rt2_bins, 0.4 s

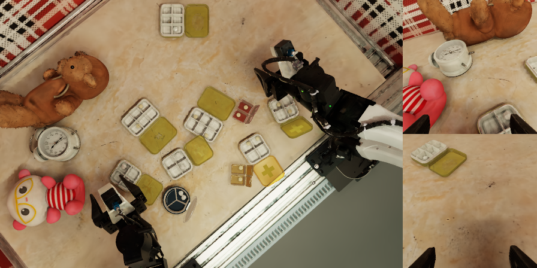R 294 -278 86, 84 -5 -55, -7 -100 -2, 72. L 312 236 104, 93 1 -37, -9 -96 -25, 74. Camera 218 17 862, 7 -5 -100, -65 -76 0

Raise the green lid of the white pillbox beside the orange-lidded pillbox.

0 101 140 133 133 153 123 90 111 94 128 151 160 95 85
